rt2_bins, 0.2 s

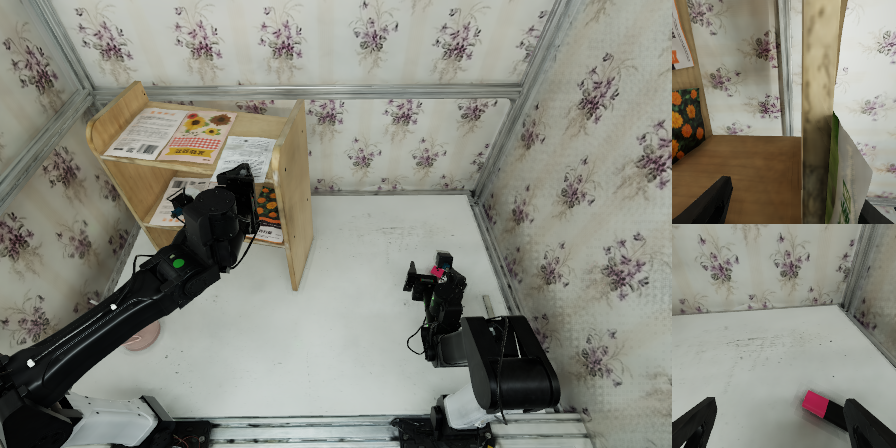R 364 -319 117, 97 -11 -20, -12 -99 -2, 90. L 380 110 402, 99 -5 -11, 11 -4 99, 70. Camera -132 -58 884, 64 -2 -76, -1 -100 1

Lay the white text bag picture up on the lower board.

0 128 128 128 128 128 128 0 128 128 127 128 128 128 45
